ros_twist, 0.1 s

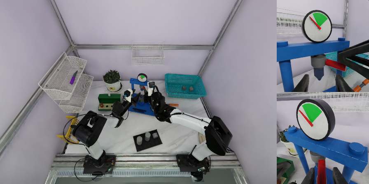R 395 -8 267, 94 29 -16, 29 -96 -3, 30. L 389 62 244, 76 -61 22, -63 -78 -1, 41. Camera -117 57 869, 63 -1 -77, -1 -100 0

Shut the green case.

right_twist: {linear: {x: -0.040, y: -0.024, z: -0.007}, angular: {x: -0.07, y: 0.02, z: 0.06}}
right_gripper: {position: 0.030}
left_twist: {linear: {x: -0.066, y: 0.081, z: 0.040}, angular: {x: -0.03, y: 0.00, z: 0.14}}
left_gripper: {position: 0.042}
